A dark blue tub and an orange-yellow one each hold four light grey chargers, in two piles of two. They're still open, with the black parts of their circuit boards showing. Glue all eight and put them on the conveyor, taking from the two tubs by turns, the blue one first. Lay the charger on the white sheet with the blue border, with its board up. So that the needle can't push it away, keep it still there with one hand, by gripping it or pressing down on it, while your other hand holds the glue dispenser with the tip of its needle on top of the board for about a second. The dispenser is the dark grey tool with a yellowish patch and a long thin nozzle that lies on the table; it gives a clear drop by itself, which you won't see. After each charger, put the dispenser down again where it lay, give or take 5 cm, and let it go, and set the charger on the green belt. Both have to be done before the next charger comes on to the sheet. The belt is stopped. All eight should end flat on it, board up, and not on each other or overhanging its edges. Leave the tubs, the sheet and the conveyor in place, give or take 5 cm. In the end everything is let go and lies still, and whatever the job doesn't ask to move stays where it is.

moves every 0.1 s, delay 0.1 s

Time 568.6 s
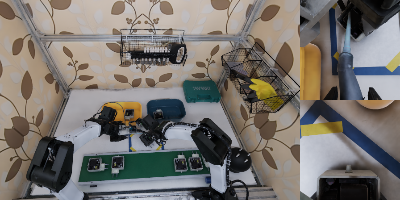C549 R492717369469589534573499569059 L467699363551583525502528404038

hold
hold
hold
hold
hold
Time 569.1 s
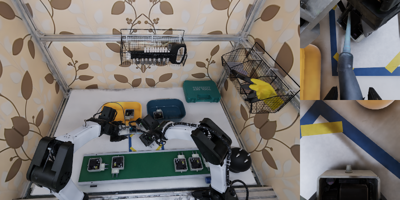C549 R492717369469589534573500569059 L467698363551582525502528404038

hold
L500509499498500501490
L499518498495500502490
L499523497493500502490
L498528496492500503490
L499522497493500502490
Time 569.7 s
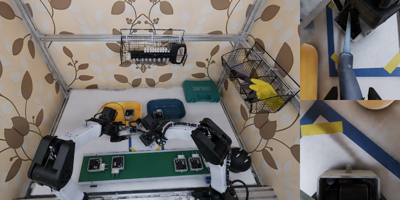C549 R492717369469589534573500569059 L467703362551584521501523403038

L499514498496500502490
L499509499
L499508499
L499508499
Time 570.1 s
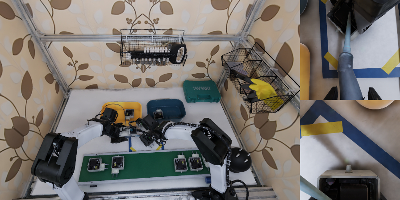C549 R492717369469589534573500569059 L467704362550584520501522403038

L499508499
L499508499
L499506500
L499505500
L499504500
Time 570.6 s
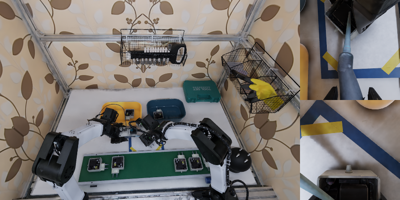C549 R492717369469589534573500569059 L467705362550584519501521402038

L499503499
L499503498
L499503498
L499503498
L499502498
L499502498
L499502498
L499502498
L499502498
L499502498
L499502499
L499502498
L499502498
L499502499
L499502499
L499502499
L499502499
L499502499
L499502499
L499502499
L499502499
L501491500503500499490
